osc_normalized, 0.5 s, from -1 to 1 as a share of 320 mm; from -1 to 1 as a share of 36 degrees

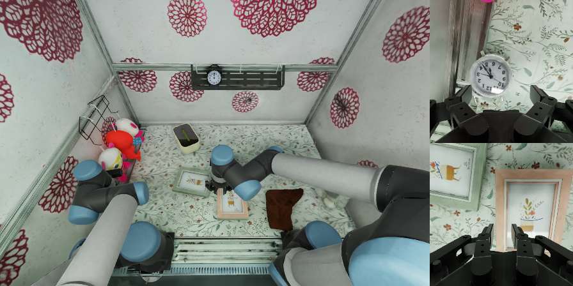R 219 32 108, 0 0 -100, -1 -100 0, 27. L 182 479 80, 0 0 -100, 20 -98 0, 85. Camera -129 59 876, 64 -1 -77, -1 -100 0

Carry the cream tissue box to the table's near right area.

[0.244, 0.177, 0.072, -0.001, 0.001, 0.160, 0.36, -0.001, 0.000, -0.001, 0.000, 0.000, 0.000, -1.00]
